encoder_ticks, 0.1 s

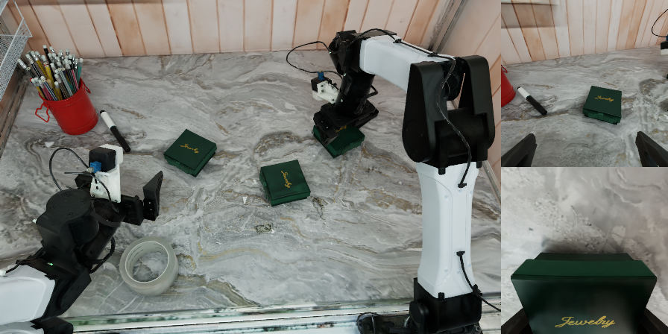R joints 8 130 105 -63 0 -19, 438 -245 30, 1 1 -100, 45 -89 -1, 84. L joints -26 66 4 49 -8 -3, 292 188 125, 93 -30 -22, -31 -95 1, 93. Camera -110 1 719, 56 -4 -83, -6 -100 1
2137,3532,3239,1331,2046,1831,84,1754,2800,2090,2611,1954,2017,93

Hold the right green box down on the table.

2137,3533,3256,1307,2056,1833,80,1574,2777,2105,2526,1938,2023,93
